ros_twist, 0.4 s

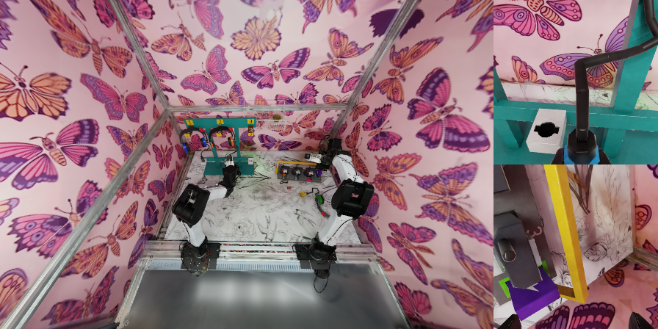R 485 -414 164, 53 -9 -85, 81 -25 53, 74. L 480 165 160, 97 10 -20, 10 -99 1, 19. Camera -107 35 872, 63 3 -78, 2 -100 -2

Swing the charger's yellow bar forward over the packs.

right_twist: {linear: {x: 0.046, y: -0.024, z: -0.022}, angular: {x: -0.05, y: 0.10, z: 0.16}}
right_gripper: {position: 0.074}
left_twist: {linear: {x: 0.008, y: 0.021, z: 0.000}, angular: {x: 0.00, y: 0.02, z: -0.05}}
left_gripper: {position: 0.006}
